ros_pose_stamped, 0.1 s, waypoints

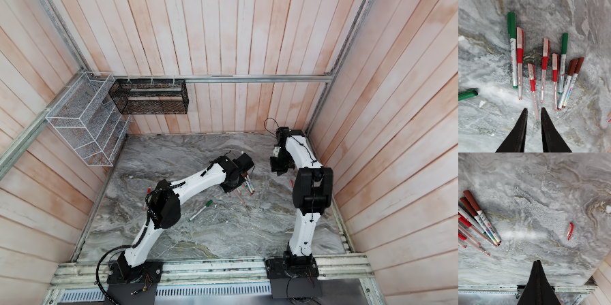R 373 -303 110, -4 1 -100, -1 -100 -1, 0. L 335 -84 79, 29 -5 -96, 47 -86 19, 21. Camera -122 -56 889, 63 -2 -78, -3 -100 0
right_pose: {position: {x: 0.3734, y: -0.3035, z: 0.1102}, orientation: {x: -1.000, y: 0.006, z: 0.021, w: 0.007}}
right_gripper: {position: 0.0000}
left_pose: {position: {x: 0.3347, y: -0.0835, z: 0.0791}, orientation: {x: 0.955, y: 0.255, z: 0.134, w: 0.063}}
left_gripper: {position: 0.0213}

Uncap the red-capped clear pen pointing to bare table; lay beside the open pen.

right_pose: {position: {x: 0.3742, y: -0.3044, z: 0.1156}, orientation: {x: -1.000, y: 0.000, z: 0.011, w: 0.002}}
left_pose: {position: {x: 0.3261, y: -0.0944, z: 0.0409}, orientation: {x: 0.940, y: 0.315, z: 0.128, w: 0.017}}
